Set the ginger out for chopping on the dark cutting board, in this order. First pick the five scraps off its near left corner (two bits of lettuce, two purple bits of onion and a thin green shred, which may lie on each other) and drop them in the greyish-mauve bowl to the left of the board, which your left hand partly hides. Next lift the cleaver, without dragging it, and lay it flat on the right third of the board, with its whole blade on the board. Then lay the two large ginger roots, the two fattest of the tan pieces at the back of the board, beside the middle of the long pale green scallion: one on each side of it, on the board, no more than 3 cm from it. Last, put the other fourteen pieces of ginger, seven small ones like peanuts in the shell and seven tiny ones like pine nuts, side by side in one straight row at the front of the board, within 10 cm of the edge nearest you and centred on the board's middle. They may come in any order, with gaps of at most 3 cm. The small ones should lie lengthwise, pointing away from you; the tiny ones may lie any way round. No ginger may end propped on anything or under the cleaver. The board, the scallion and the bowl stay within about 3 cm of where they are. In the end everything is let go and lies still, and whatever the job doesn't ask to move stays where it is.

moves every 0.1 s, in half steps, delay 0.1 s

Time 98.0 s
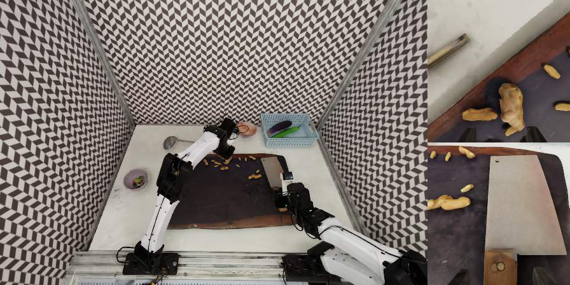C551 R576701345487561578599501516054 L514696390525592529580498440042

L523502489497506497500
L522502488497506497500
L520502487497506497500
L520502487497506497500
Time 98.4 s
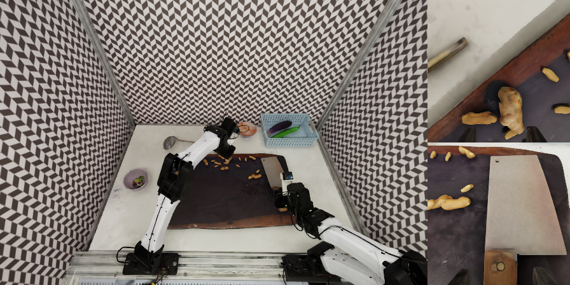C551 R576701345487561578599501516054 L514696391525592529579498439042

L517502489
L511502495
L504502499
hold
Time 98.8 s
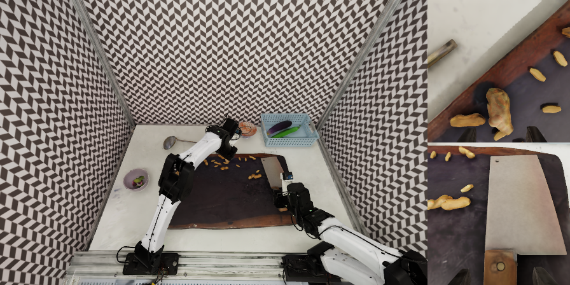C551 R576701345487561578599501516054 L517696389527592528578496437042

hold
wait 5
L507510510
L513520520
L512520519
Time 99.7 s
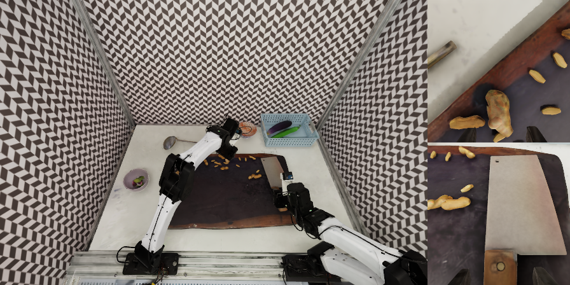C551 R576701345487561578599501516054 L517696390527592528578496437042

L507530510
L503528503
L504518504
L504520504
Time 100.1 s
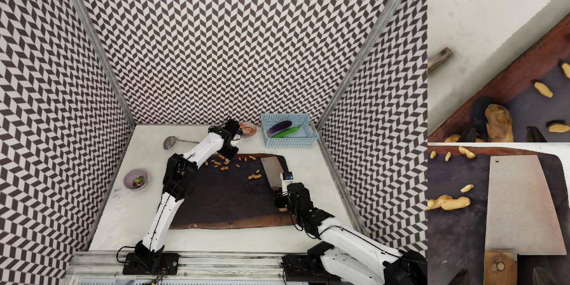C551 R576701345487561578599501516054 L519700392527592527578496437042

L504522504
L503522506
L501528501
L499534499
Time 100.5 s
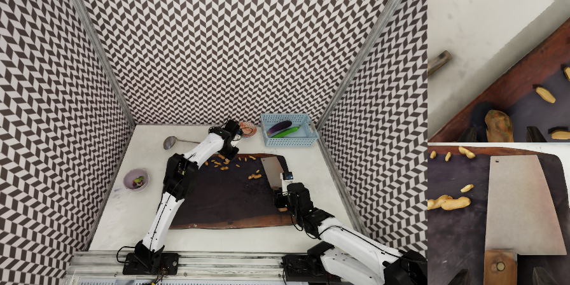C551 R576701345487561578599501516054 L519702393527592528578496437042

L499536499
L499528499
L500522500
L499518499
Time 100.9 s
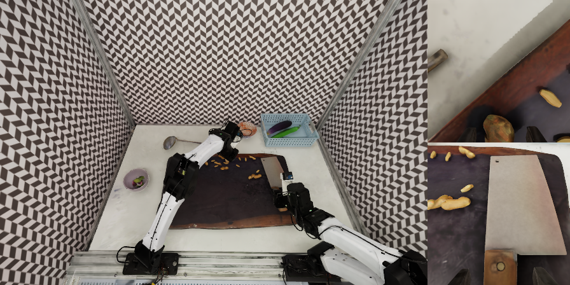C551 R576701345487561578599501516054 L519704392527592528578496437042

L499516499
L497516497
L497518497
L497514497
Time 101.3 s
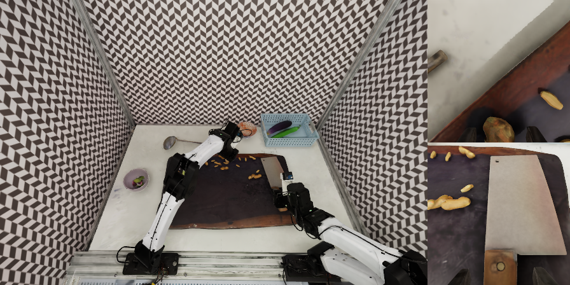C551 R576701345487561578599501516054 L519705392527592528578496437042

L500506500
hold
hold
hold
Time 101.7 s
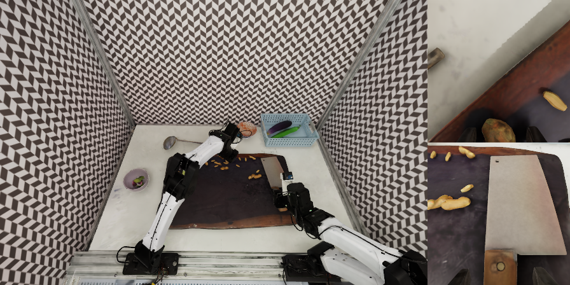C551 R576701345487561578599501516054 L519706392527592528578496437042

hold
hold
L499502499499498501487
L499502499499498501487
L499500499499498501487
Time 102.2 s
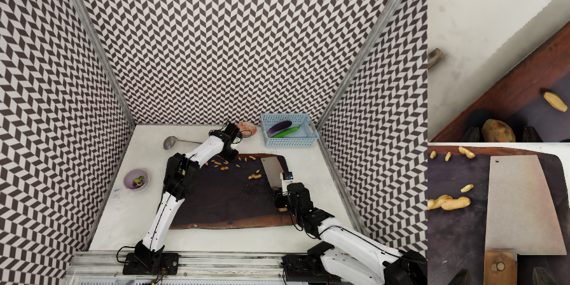C551 R576701345487561578599501516054 L519706392527592528578496437034

L499498499500500500494
L499498499500500500492
L500498497500500500494
L499498499500500500490
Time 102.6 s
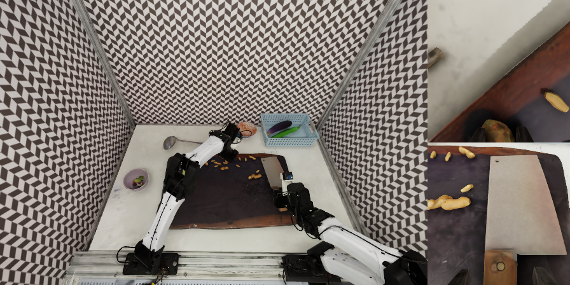C551 R576701345487561578599501516054 L519707392527592528578496437025

L499498499500500500491
L499498499500500500476
L500498500500500500476
L500498500500500500477
